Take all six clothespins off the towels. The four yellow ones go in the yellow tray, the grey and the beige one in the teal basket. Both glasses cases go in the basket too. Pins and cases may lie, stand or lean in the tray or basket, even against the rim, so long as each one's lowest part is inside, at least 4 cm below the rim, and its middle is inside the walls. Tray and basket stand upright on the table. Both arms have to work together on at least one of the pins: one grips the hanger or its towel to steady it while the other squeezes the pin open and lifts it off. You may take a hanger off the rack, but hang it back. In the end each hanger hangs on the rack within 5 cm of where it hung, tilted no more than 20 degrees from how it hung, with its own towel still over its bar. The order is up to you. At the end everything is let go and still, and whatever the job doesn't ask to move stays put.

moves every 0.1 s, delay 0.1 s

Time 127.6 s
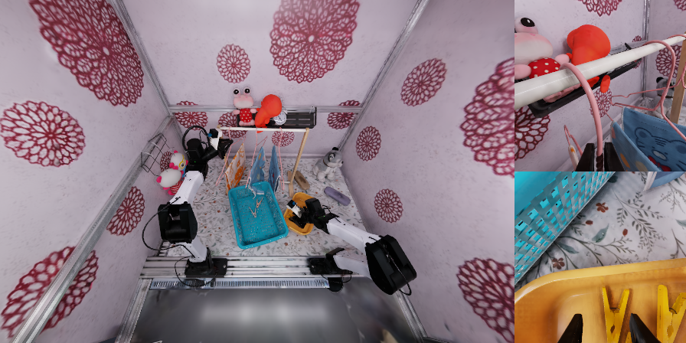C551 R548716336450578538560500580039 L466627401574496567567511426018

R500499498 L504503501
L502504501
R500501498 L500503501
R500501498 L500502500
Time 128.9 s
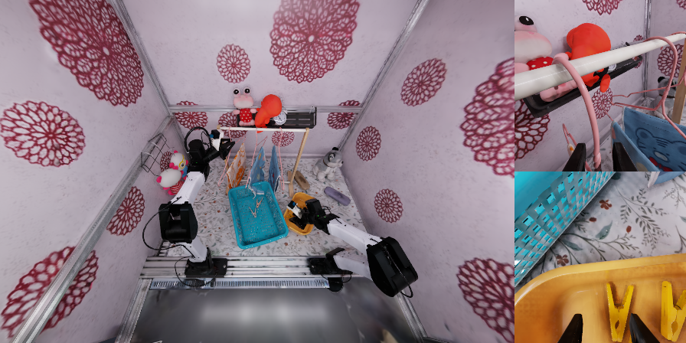C551 R549715334450579536560501580039 L467629401574497567567511427025

R520453511498499499500 L458499460499496500500
R530458540500504499540 L448504450497488500524
R535472556499506499540 L445513445493482500524
R541493561494508498527 L446525442489478500513
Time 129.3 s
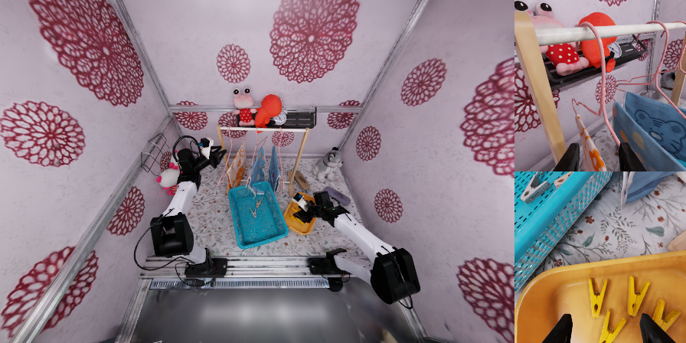C551 R557701344452579539565502576077 L452635386566501575575506434048

R542501562492509497505 L445530443486476500500
R541499562492510498500 L444534444485475500500
R540496564491512497500 L444536445485475500500
R537495564488517497500 L448535448486476499500
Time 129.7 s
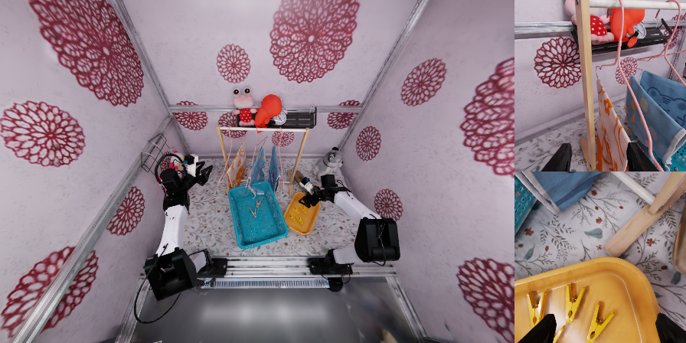C551 R569701362458583537574507567082 L436641369547509588588502452048

R535496563484521496500 L452532451487478499500
R525494564484525494500 L463523463491483499500
R517493565484527493500 L472515473494487500500
R509506553489521495500 L486510486496494499500
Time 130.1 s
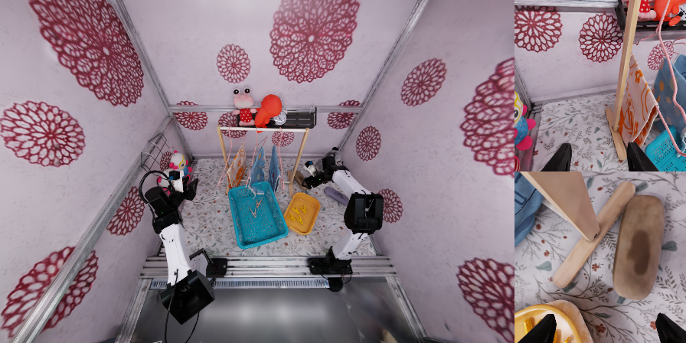C551 R578696390469588537587510549082 L420649354523518596597499477048

R501520541493514496500 L493506493498497499500
R500535517493508497500 L497503497
R501537507494504497500 L498502497
R503525505497502498500 L498500497
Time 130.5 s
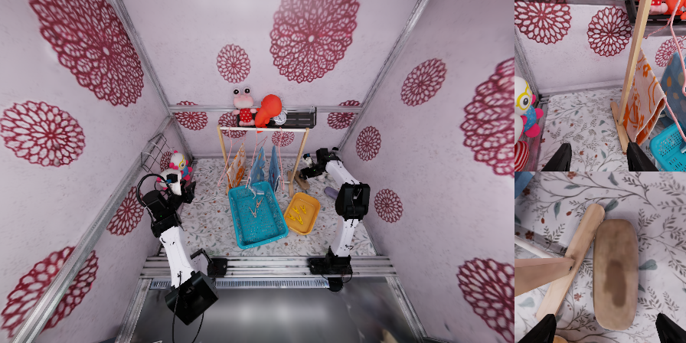C551 R576700399474590534591511540082 L419650353521520596598498479048

R504516505 L498499497
R504512505 L499499498
R505512504
R504512504498501498500
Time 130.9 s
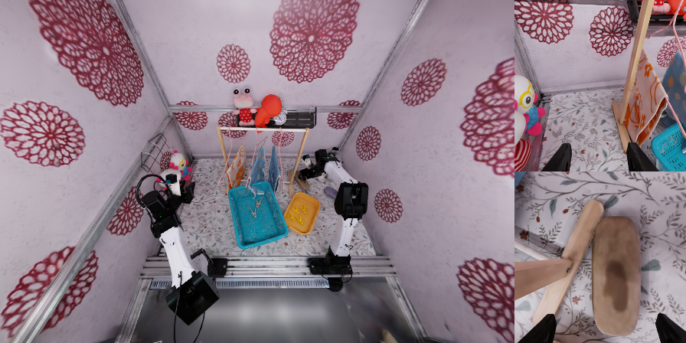C551 R576702399474590534591511539082 L418650352520520596598498480048

R504511503498501498500
R504507502
R503500502
R502495502
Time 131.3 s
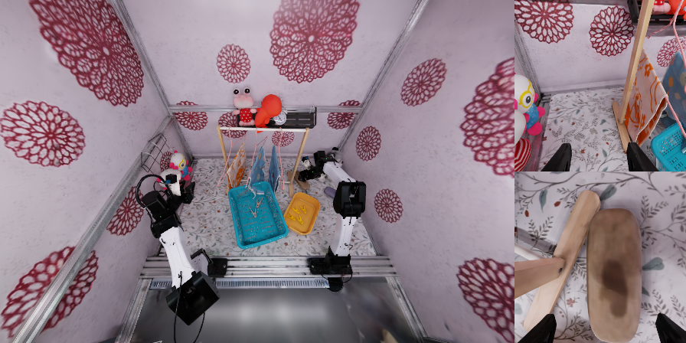C551 R577706399476592532592511538082 L418650352520520596598498480048

R501495502
R501495502
R501495502
R500495502
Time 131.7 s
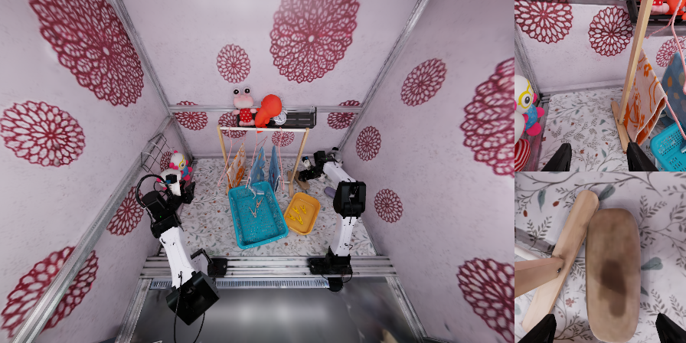C551 R577706400476592532592511538082 L418650352520520596598498480048

R500496501
R500497500
R500498500
R500498500
R500498500
R500498500
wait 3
R502506500
R504513500
R504521501
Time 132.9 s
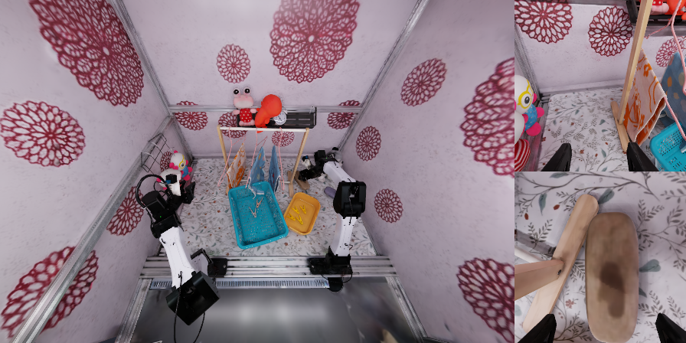C551 R577706401476591534592510538082 L418650352520520596598498480048

R504529500
R502533501
R500535502
R499534502
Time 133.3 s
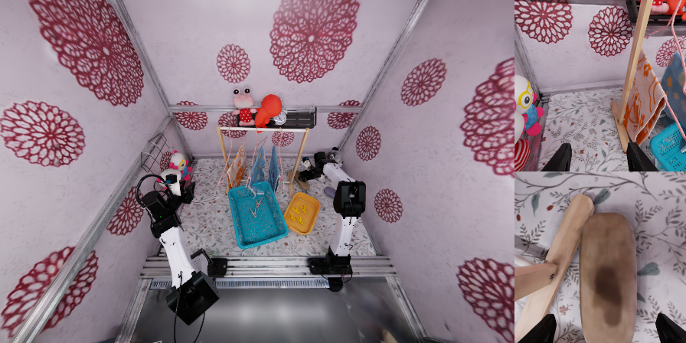C551 R578709401476591535592510538082 L418650352520520596598498480048

R498534500497499500500
R498531499
R498529498
R499528497497499500500
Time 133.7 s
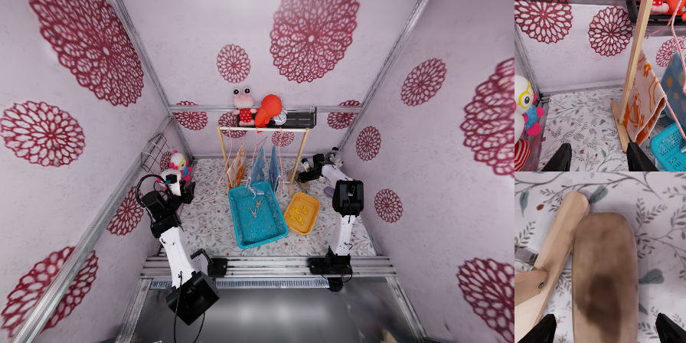C551 R578713403476590536592509538082 L418650352520520596598498480048

R499528496497499500500
R499529496496499500500
R499528496496499500500
R499526496496499500500
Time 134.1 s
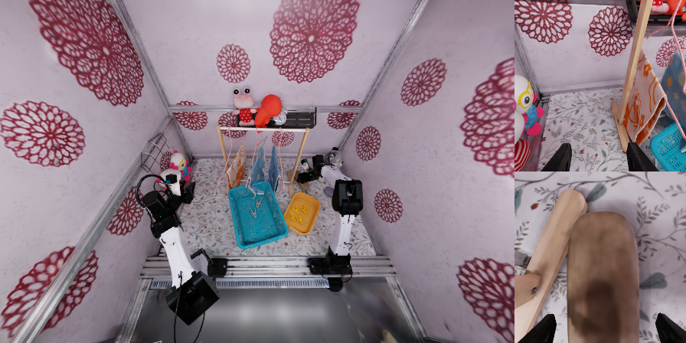C551 R578717404476590536592509538082 L418650352520520596598498480048

R499522495496499500500
R499520494496499500494
R499519494496499500494
R499519494496499500488
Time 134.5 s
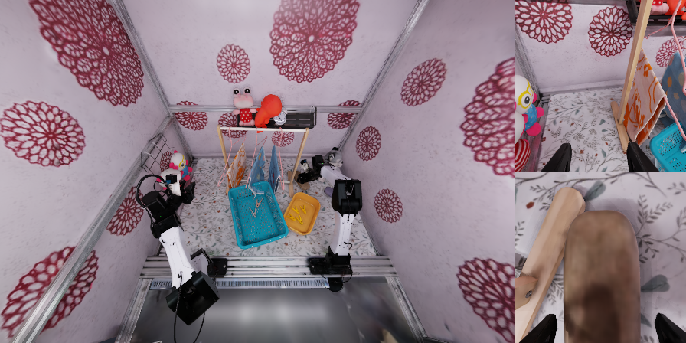C551 R578717404476590536592509538079 L418650352520520596598498480048

R499520494496499500488
R499518493496499500488
R499513494497499500488
R501511495498500499488
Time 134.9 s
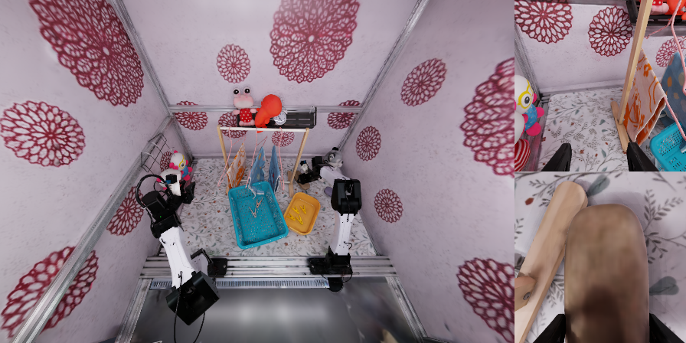C551 R577719404474590535592511539065 L418650352520520596598498480048

R502511495498500498494
R502511495497500498494
R501511494497500498494
R501511494497500498504
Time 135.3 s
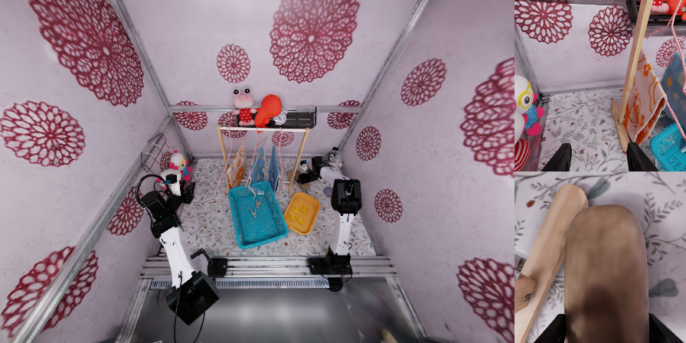C551 R577719404474590536591511539064 L418650352520520596598498480048

R501511494497500498500
R502510494497500498500
R502511493496500498500
R502511493496500498500
R502511493496500498500
R502511493496500498500
R502511493496500498500
R502511493496500498500
R502511493496500498500
R501511493496500498500
R501511493496500498500
R502510493496500498516
R502510493496500498516
R501509494497500498511
R499496500
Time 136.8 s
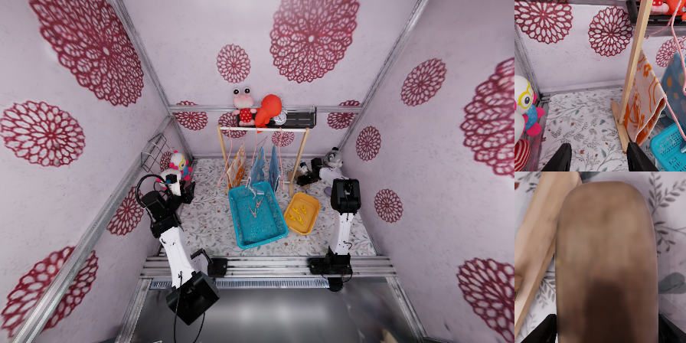C551 R578724402476591533592510538079 L418650352520520596598498480048

R498494501
R499494501
R499494501
R499494500
R499494500
R499494500
R499494501501500501494
R499494500501500501494
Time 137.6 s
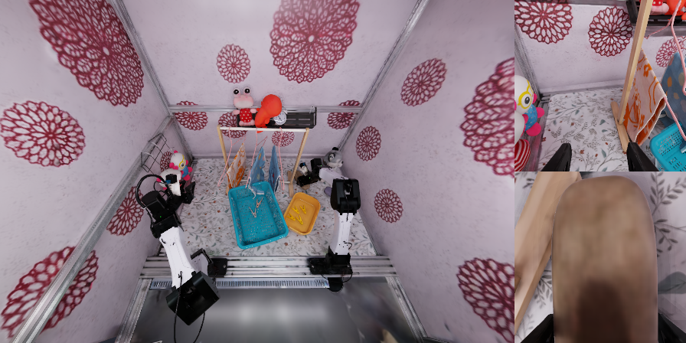C551 R578724402477592533592510539078 L418650352520520596598498480048

R499494501501500501488
R499494501501500501488
R499494502501500501488
R499494502501500501488
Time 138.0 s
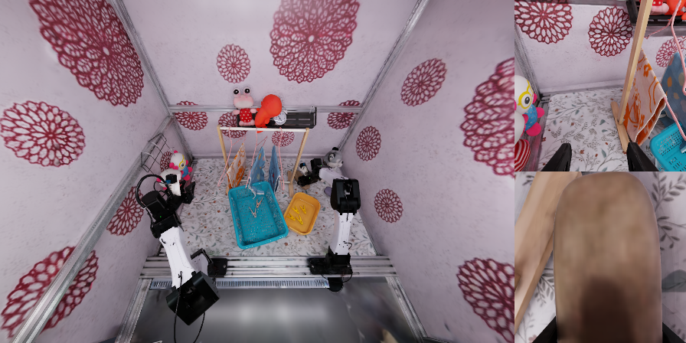C551 R578724402477592532592510538066 L418650352520520596598498480048

R499494502501500501494
R499494502501500501494
R499495503502500501494
R499495503502500501504
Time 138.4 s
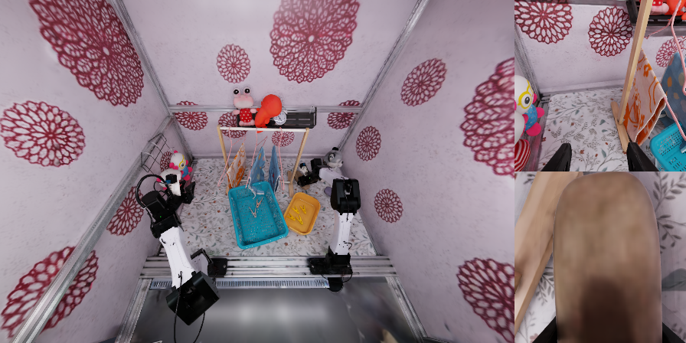C551 R578724401476592531592511538066 L418650352520520596598498480048

R499495504
R500495504
R500495504
R500495504
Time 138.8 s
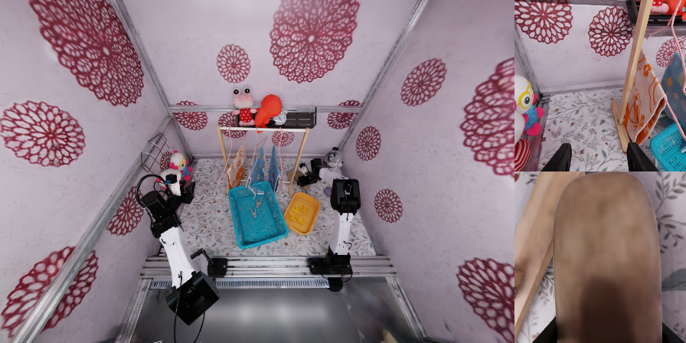C551 R578724401476592531592511538066 L418650352520520596598498480048

R501496504
R501497504
R501499503
R501499503
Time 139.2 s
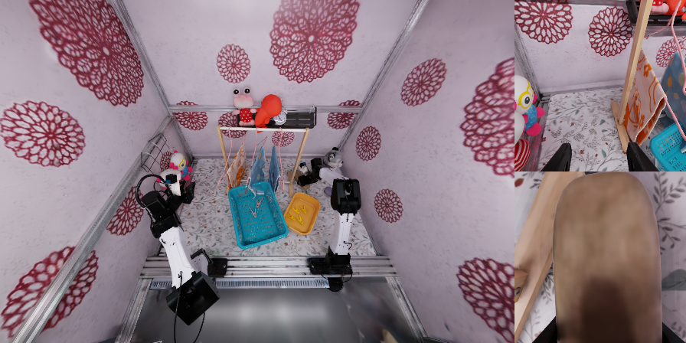C551 R578723401475592532592511539066 L418650352520520596598498480048

R501499502
hold
hold
hold
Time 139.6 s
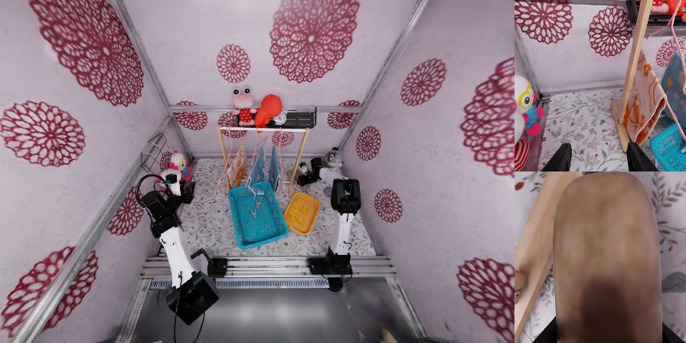C551 R578722402475591533592511539066 L418650352520520596598498480048

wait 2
R500492494497500499500
R501484489495500499500
R502465487494500499500
R503450487495500500500
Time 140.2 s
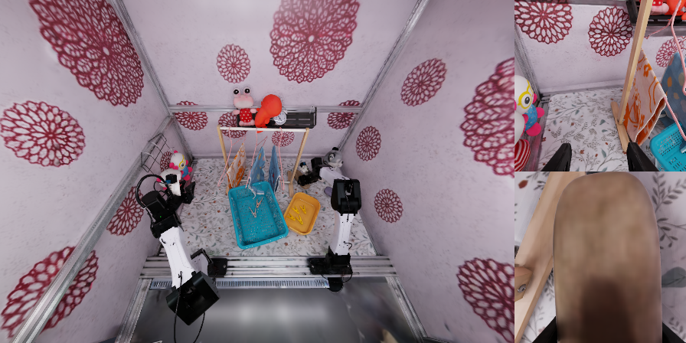C551 R578720401475592531592511538066 L418650352520520596598498480048

R504440489499500500500
R505439488500500500500
R508454466500499500500
R512468447500499500500
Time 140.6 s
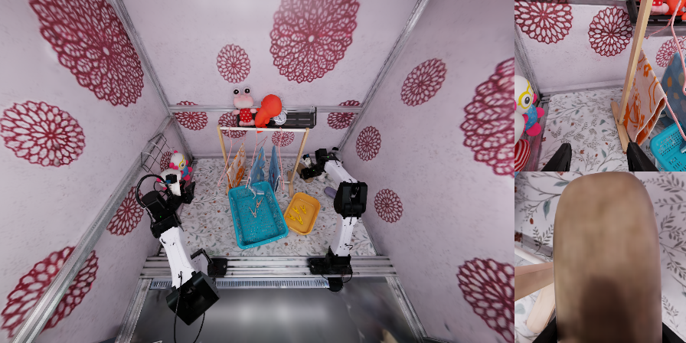C551 R578700400475590535592510539066 L418650352520520596598498480048

R515484423497499500500
R515490416497499500500
R514493416497498500500
R513495416496498501500
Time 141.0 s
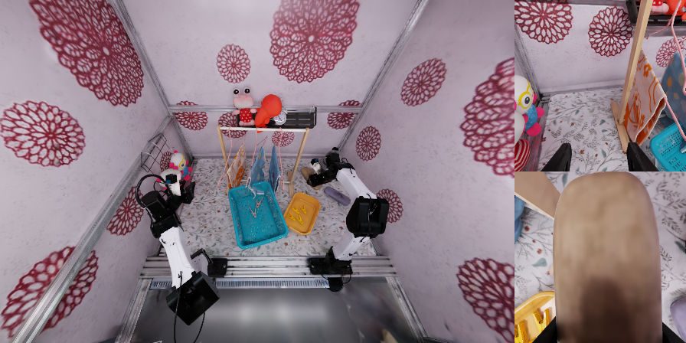C551 R583689374476590537592509538066 L418650352520520596598498480048

R510496415495499501500
R507497412493500502500
R497499413492503502500
R489500415491506503500
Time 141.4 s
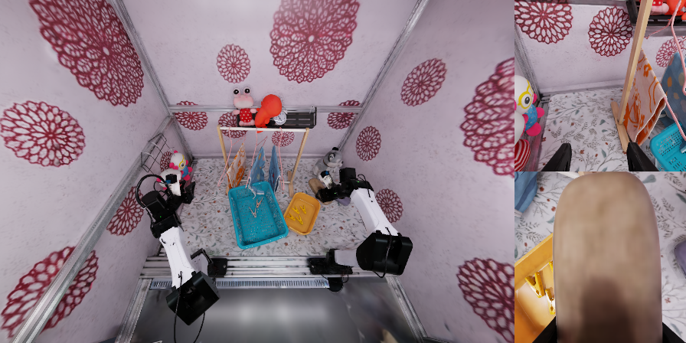C551 R587684351477589539593509536066 L418650352520520596598498480048

R473503425492509503500
R462506434492513504500
R447508451493513505500
R441509466493516505500
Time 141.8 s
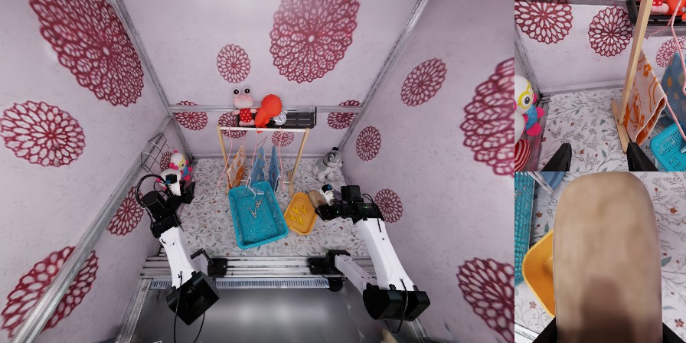C551 R576680328474587543593511534066 L418650352520520596598498480048

R432511480493514505500
R428512490494514504500
R425513500496514503500
R422512506498513502500
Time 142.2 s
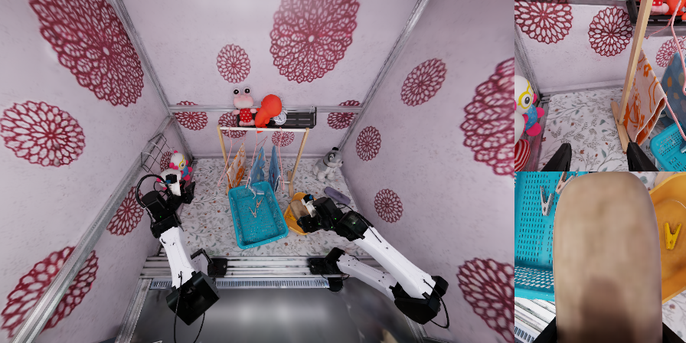C551 R551681315467588535591519538066 L418650352520520596598498480048

R419507509500511503500
R416504510502510504500
R416501509503508505500
R415504508502507504500
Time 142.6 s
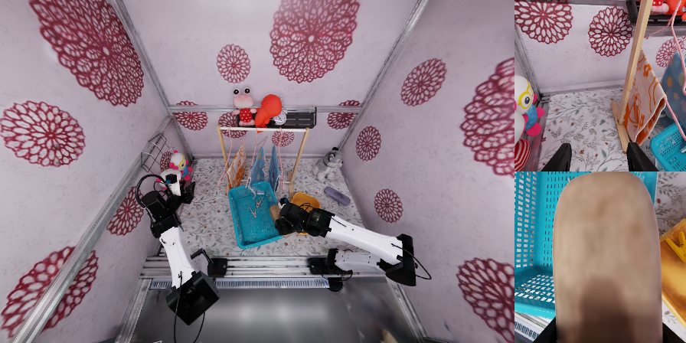C551 R522686313468590530591521534066 L418650352520520596598498480048

R416510508502506504500
R417515508503505504500
R435530511504504504500
R452542514505503503500
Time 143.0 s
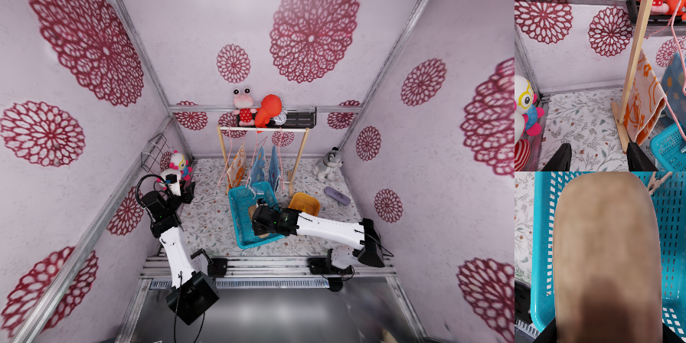C551 R498688313464589529591526533066 L418650352520520596598498480048

R472555516505503501500
R483564516505503499500
R491566514504503496500
R495562514504503496500
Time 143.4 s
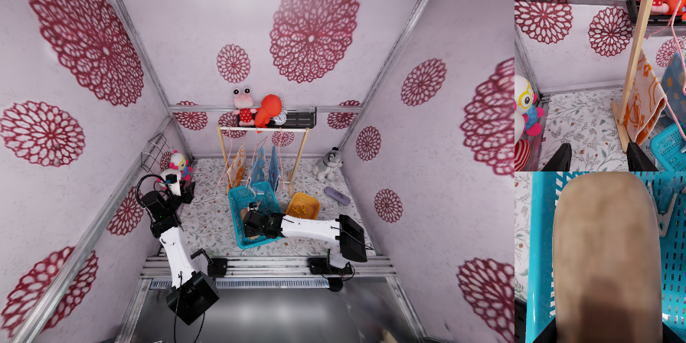C551 R490703315462588529590528533066 L418650352520520596598498480048

R498550513504503495500
R503543511503503494500
R503531509503503495500
R505523508503502495500
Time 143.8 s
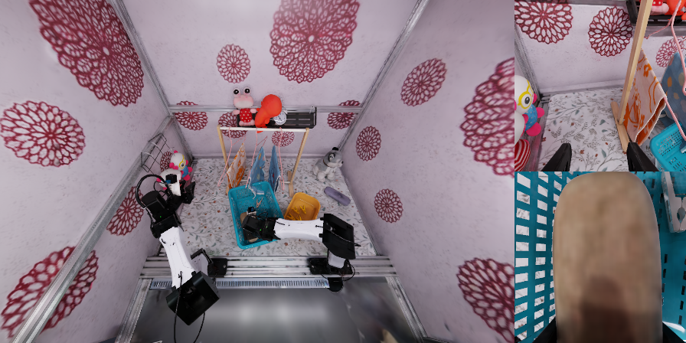C551 R488715315464589529591527533066 L418650352520520596598498480048

R506519508503502495500
R507518508503502495500
R508519507503502494514
R508519507503502494511
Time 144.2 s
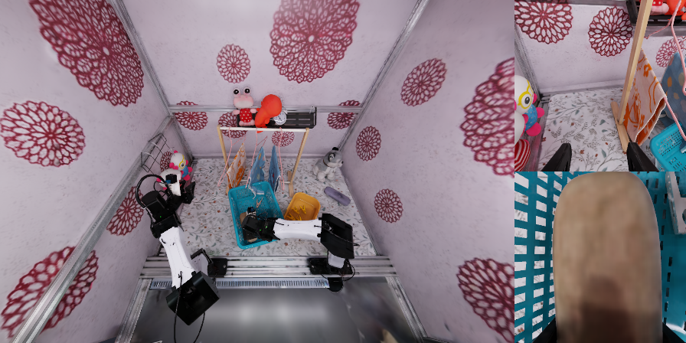C551 R488715316463588529590527533067 L418650352520520596598498480048

R508517505503502494508
R508514503502502495500
R506508502501501496500
R503503501
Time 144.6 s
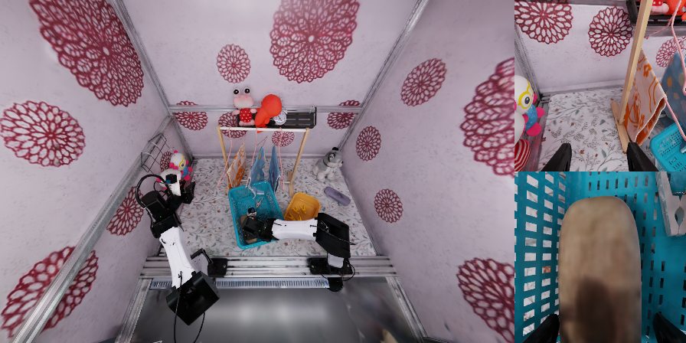C551 R489719317467589532592523532077 L418650352520520596598498480048

hold
R502501500
R502501500
R501501499
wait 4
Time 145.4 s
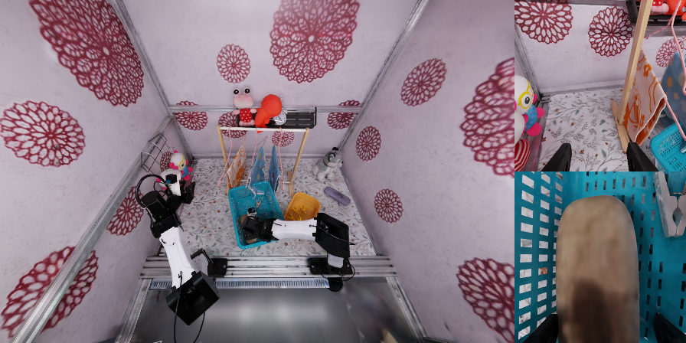C551 R489720318467589532592522532077 L418650352520520596598498480048

R502501499
hold
hold
R508493496499500497500
R514485494498500494500
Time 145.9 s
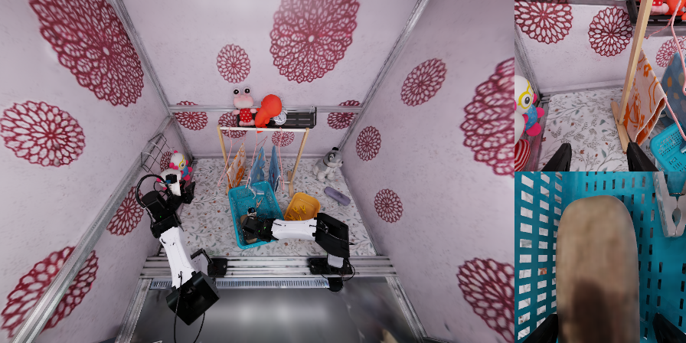C551 R489720318468589532592522532077 L418650352520520596598498480048

R517465491498500494500
R519446489498499496500
R521431489499497500500
R521423489500494503500
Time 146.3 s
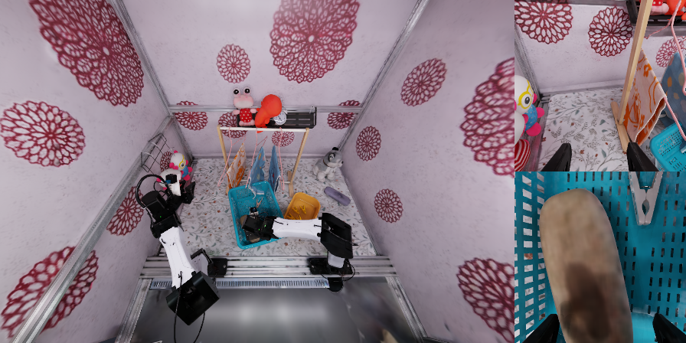C551 R496711316477592530594514531077 L418650352520520596598498480048

R541437489500489501500
R559454489498485498500
R576470488497482496500
R582479487496481494500
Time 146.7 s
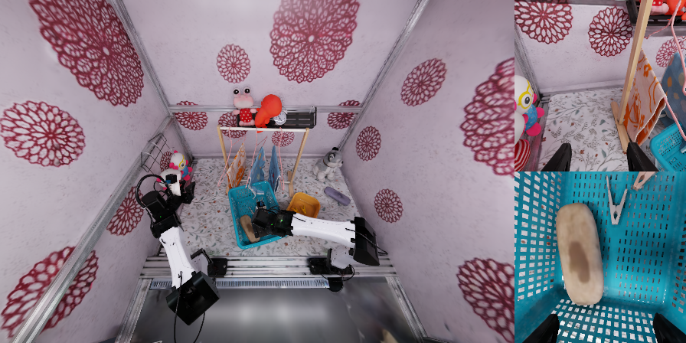C551 R512694314475592529591512540077 L418650352520520596598498480048

R580483488495479495500
R576484491495477496500
R573488498496476497500
R570491503497475498500
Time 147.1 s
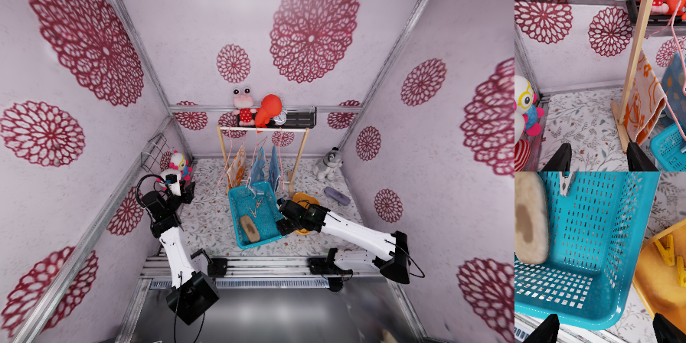C551 R536689315478595524587508549077 L418650352520520596598498480048

R566494511498475499500
R563496517499476499500
R560498524500477500500
R557498530502478500500
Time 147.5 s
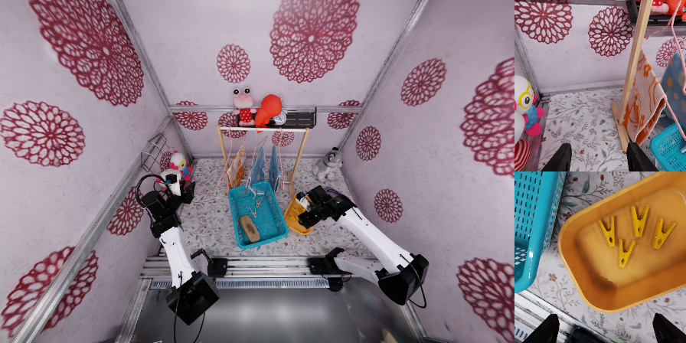C551 R562688323483597518582504557077 L418650352520520596598498480048

R555497538503479501500
R553496544504480501500
R553497548504482501500
R553499549504484501500
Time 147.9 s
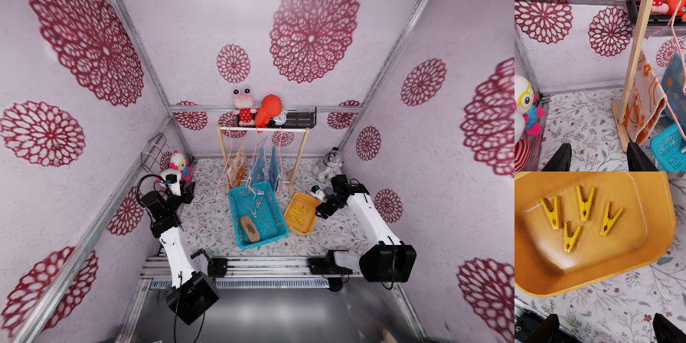C551 R588690337486598511577504564077 L418650352520520596598498480048

R553500548504485501500
R553500548504487501500
R553500548503488501500
R554500547502489500500
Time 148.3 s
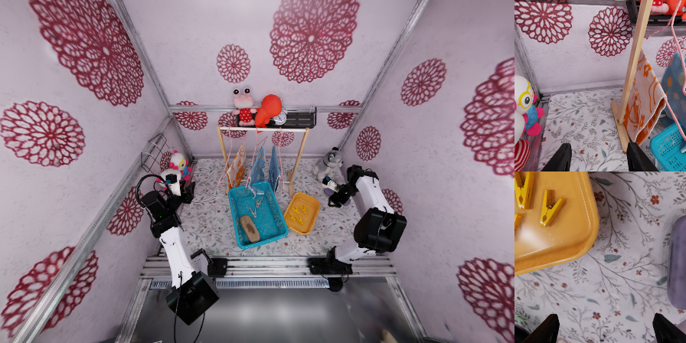C551 R606692350487599509572504569077 L418650352520520596598498480048

R554503548503490499500
R552505547504492498500
R536515537505494499500
R521524528505496500500
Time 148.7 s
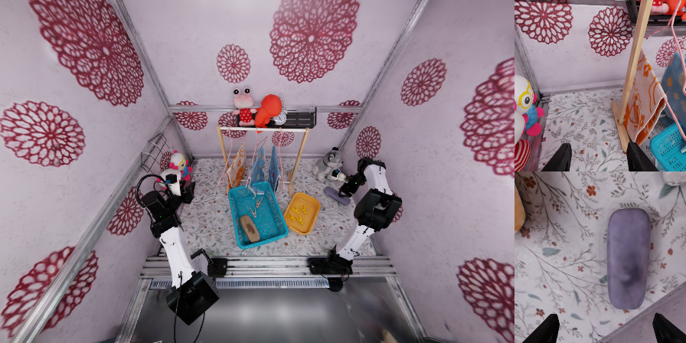C551 R628697368490599509568500573077 L418650352520520596598498480048

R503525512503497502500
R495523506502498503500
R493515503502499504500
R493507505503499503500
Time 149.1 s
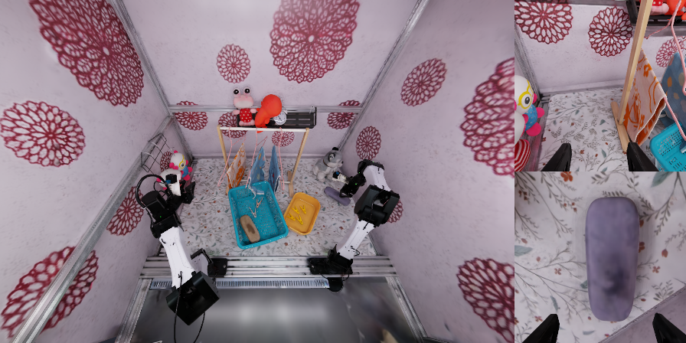C551 R630705368490599506567502574077 L418650352520520596598498480048

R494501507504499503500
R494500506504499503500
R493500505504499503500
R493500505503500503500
